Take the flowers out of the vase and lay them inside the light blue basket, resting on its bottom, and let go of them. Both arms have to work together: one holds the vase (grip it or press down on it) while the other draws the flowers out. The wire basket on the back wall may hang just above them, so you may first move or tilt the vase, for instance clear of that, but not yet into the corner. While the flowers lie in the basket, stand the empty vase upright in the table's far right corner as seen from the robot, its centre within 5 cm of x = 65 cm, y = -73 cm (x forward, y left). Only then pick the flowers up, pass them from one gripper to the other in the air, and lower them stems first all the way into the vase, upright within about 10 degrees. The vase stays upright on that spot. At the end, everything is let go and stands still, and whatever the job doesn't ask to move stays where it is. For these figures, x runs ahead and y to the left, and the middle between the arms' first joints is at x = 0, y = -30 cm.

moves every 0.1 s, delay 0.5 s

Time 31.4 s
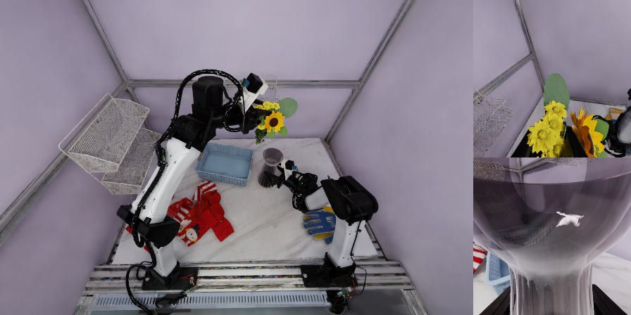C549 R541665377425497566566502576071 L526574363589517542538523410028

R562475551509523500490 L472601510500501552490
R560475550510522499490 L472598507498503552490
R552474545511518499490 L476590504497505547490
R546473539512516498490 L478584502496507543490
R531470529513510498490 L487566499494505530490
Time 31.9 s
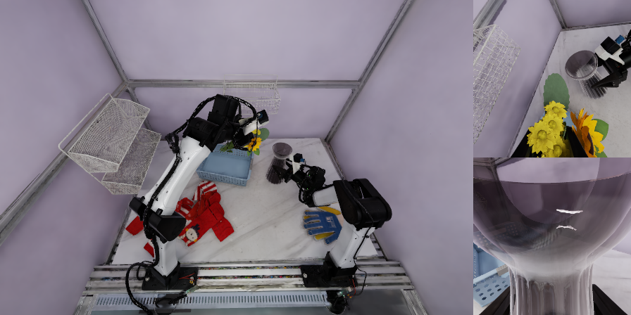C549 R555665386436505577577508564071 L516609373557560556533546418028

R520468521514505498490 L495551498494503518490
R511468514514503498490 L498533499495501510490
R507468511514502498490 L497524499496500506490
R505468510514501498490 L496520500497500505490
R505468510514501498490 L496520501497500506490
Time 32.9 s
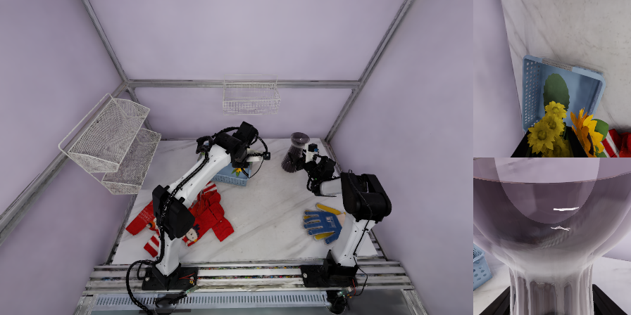C549 R577665404457506590590508542071 L510644373517585549495551414028

R500478500509500499490 L499502499
R500482499507500500490
R500487499505500500490
R500491499503500500490 L500498498
R500494499 L500498499
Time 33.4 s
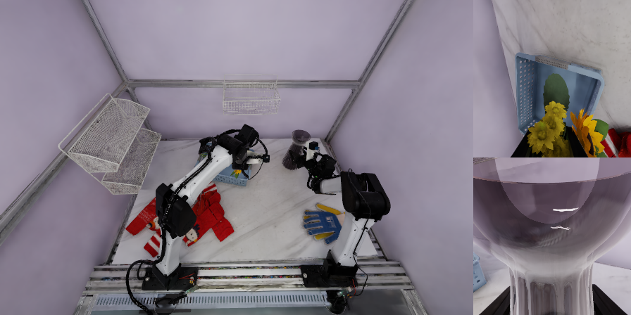C549 R579662406458502591591505542071 L509649373513587548494549413028

R500496499 L500498499
R500497500 L500498499
R500497500 L500498499
R500497500 L500498499
R500497500 L500498499
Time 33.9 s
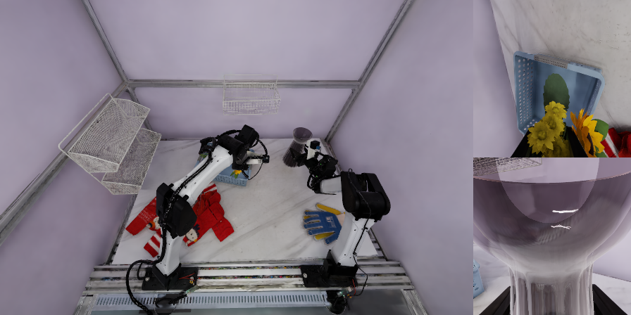C549 R579658406458496591591502542071 L509650373512587547493548413028

R500497500 L501498499
R500498500 L500498500
L500498500
hold
R500502500 L500498500
R500502500
R500502500 L499505500494506503490
R500502500 L498512499487512507490
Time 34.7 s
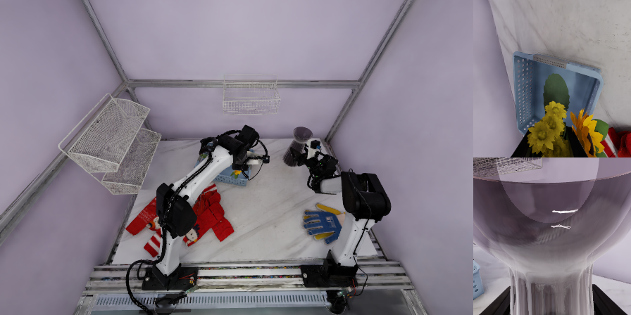C549 R579657406458495591591501542071 L509650373512587547493548413028

L505523519492512505490
L509538535497509503490
L504556532498504504490
L504560529500500503490
L501558517498500504490
L498557510496500506490
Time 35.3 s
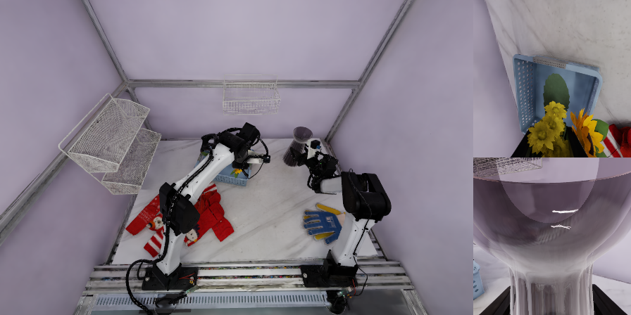C549 R579657406458496591591501542071 L509648373512588545489546412028

L497551507494500507490
L496547504493500507490
L497536503494500505490
L498523504497500503490
L499511504
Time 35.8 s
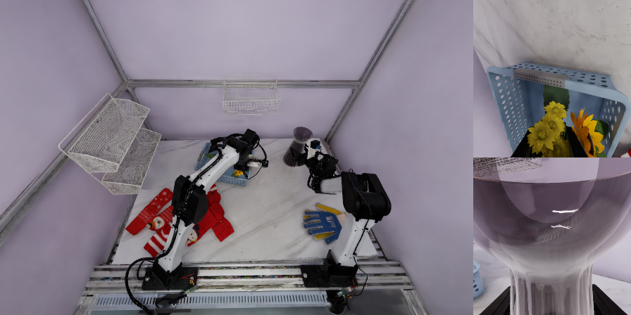C549 R579657406458496591591502542071 L511668381509592539481540410028

L499505505
L499505505500499501514
L499505505500499501514
L499505504500499501511
L498509502
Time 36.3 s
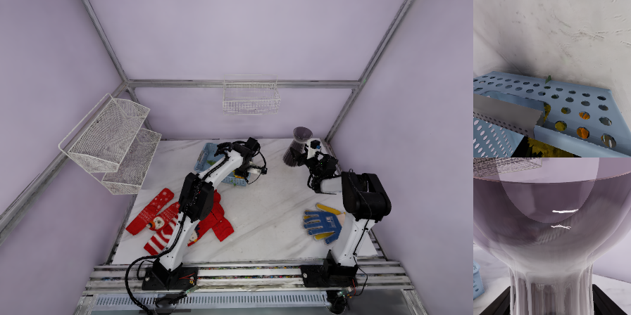C549 R579657406458496591591502542071 L510681381503595532478532408028

L498510501
L499508501
L502499515506500499500
L506490529514501497500
L509485544520501496511
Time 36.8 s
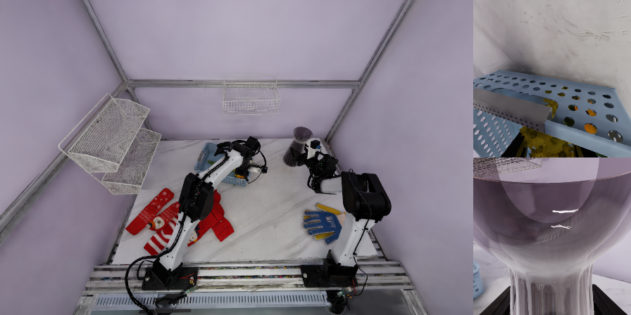C549 R579657406458496591591502542071 L511680382503594533478533408041

L509485552524501495511
L507485547521503495511
L505483539517504495506
R513505508499506500490 L493480514506508497500
R526510516497512500490 L482478493497511499500
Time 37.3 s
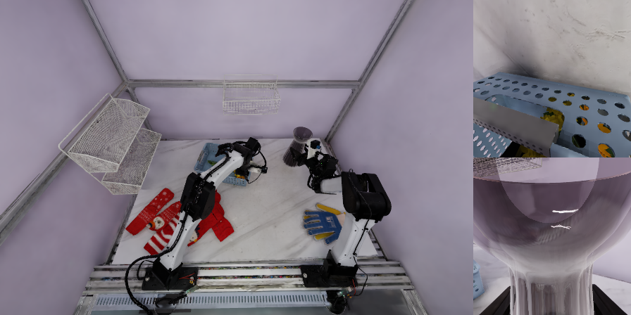C549 R579657406458496591591502542071 L511682386503593537478537410044

R549515531496519500490 L464480476489515500500
R567523543494525500490 L450476465484518500500
R578532550493528500490 L445470468485517499500
R580542550491528501490 L447471473487515498500
R568543544493524501490 L462479480491510498500
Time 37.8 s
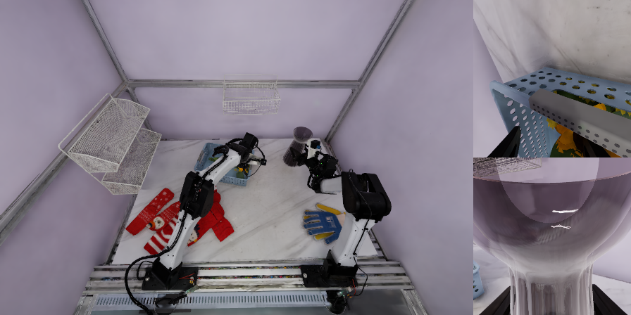C549 R579657407459496591591502541071 L511678399508584553476553419058

R556539539496519500490 L475486485494506499500
R529535524499510499490 L491488491498503498500
R508531512500502498490 L501486495502501497500
R497531504 L504485496502500496500
R495528503499498498490 L505485496502500496500
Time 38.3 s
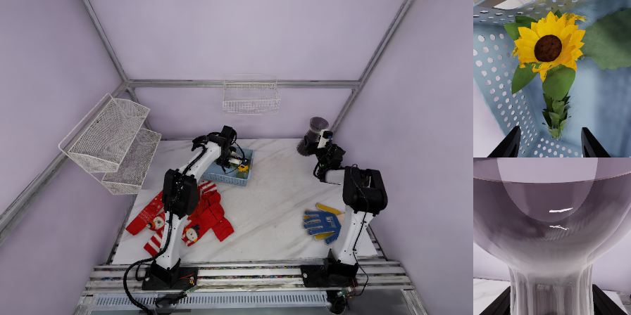C549 R604654424487493599599501513071 L489673393511592537465539415058

R495522502499498498490 L505484496502501496500
R495518502 L505484496502501496500
R495514502 L505484496502501496500
R495514502 L506484496503501496500
R495514502500498498521 L505485496502501496500
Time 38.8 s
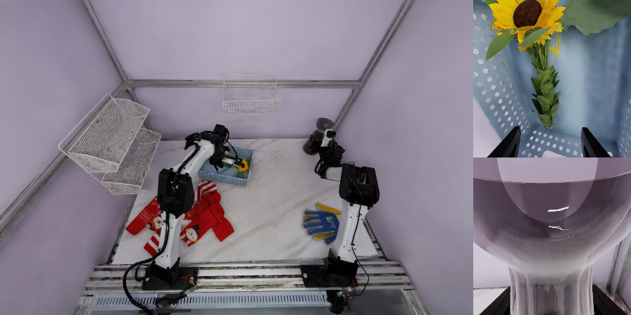C549 R615663432499495600600502501071 L483674392510594533464535413058

R494514502500498498521 L503488497502500497500
R494518502498498499515 L503494499
R495543500489498501500 L501501499
R497555500484499503500 L501505499
R499555500484499503500 L500505499
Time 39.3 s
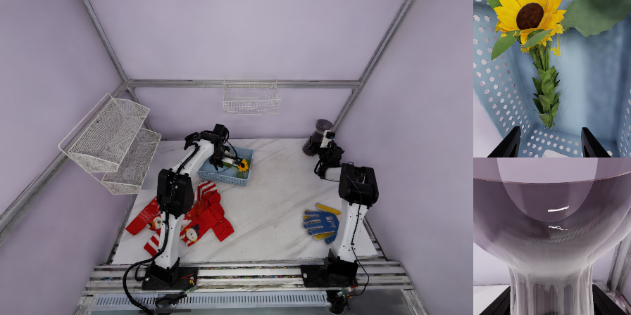C549 R615664432499495600600502501074 L483672392512593534464536414058

R498547492485499502500 L501502500
R496531485487498501500
R496513467489497500500
R497495453490497500500
R500476447493499500500
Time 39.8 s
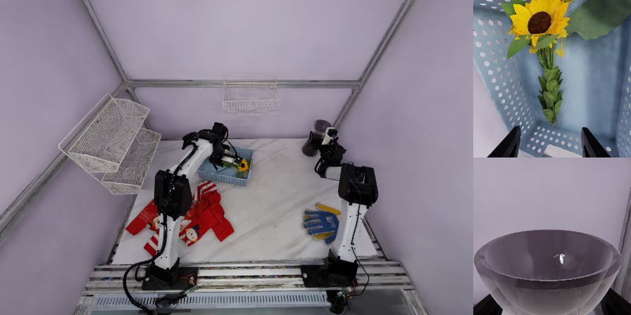C549 R615656432498484599600498502091 L484669391514592536465538414058

R505465449496501499500
R507469463499502499500
R507480474499503500500
R505490487
R503493493
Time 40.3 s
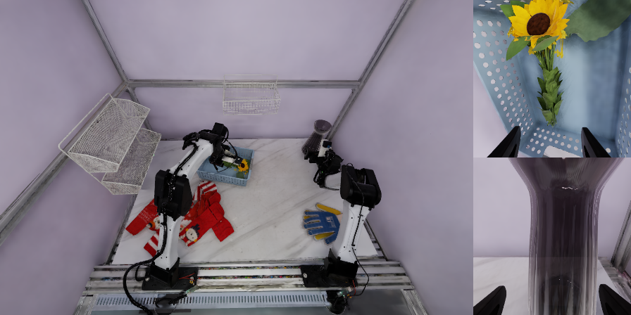C549 R612674422494504600600501505091 L484669391514592535465538414058

R503490497
R504488497
R504488497
R504488498
R503489498
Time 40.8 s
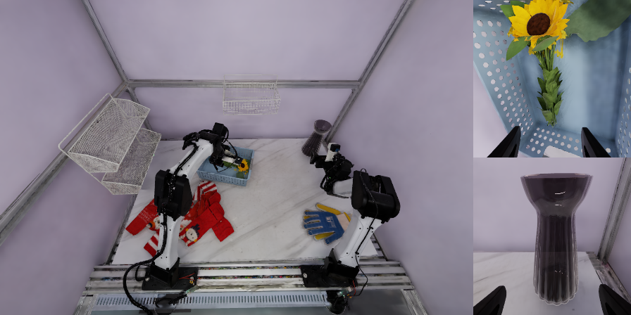C549 R614666408496507600600500504091 L484669391514592535465538414058

R503494499
R502500499
R501503500
R501503500
hold
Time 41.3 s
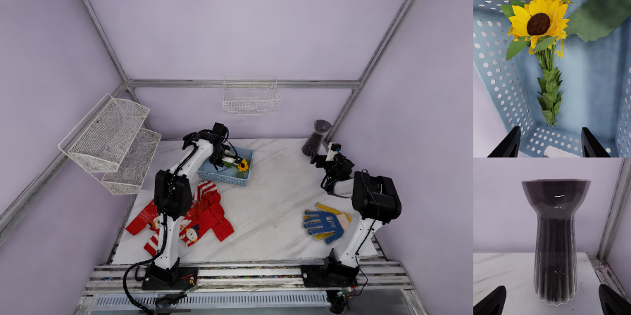C549 R614664407496506600600500504091 L484669391514592535465538414058

hold
hold
L496505509501500500500
L492510516502501499500
L482523530502499499500
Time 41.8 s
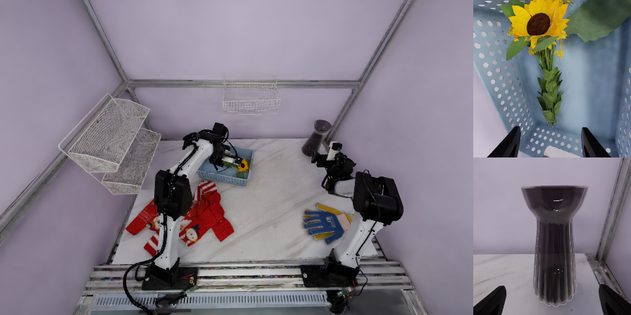C549 R614663407497506600600500503091 L484669391514592535465538414058

L474539539500498499500
L476549539
L484551531498498499500
L497544520
L505537515
L507528511500502499500
L506523508
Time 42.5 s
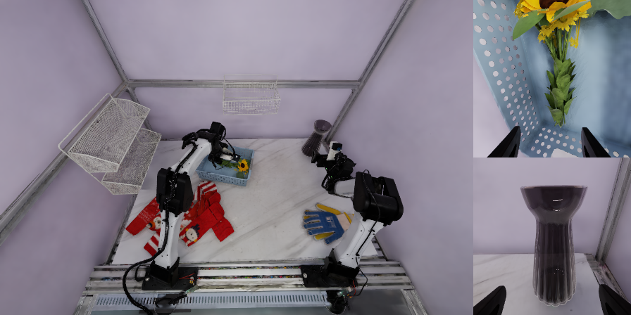C549 R614664407497506600600500503091 L480674399513591539467541415058

L505516504
L504512501498502499500
L503510500498502499492
L502511499498502499492
L502512497497502499483
